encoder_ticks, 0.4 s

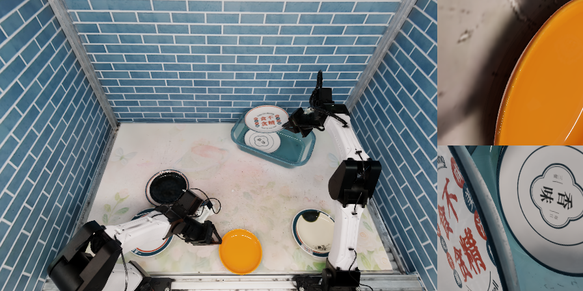R joints 0 132 132 -58 -31 49, 560 -232 185, 46 51 -73, -48 -55 -68, 5. L joints -38 78 31 -19 39 -35, 140 62 49, -14 -68 -72, -15 -70 70, 32. Camera -121 60 890, 63 -1 -77, -1 -100 1
2043,3551,3551,1391,1698,2609,5,1617,2938,2404,1831,2488,1651,32

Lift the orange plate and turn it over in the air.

2044,3561,3556,1389,1702,2609,0,1617,2938,2404,1831,2488,1651,32
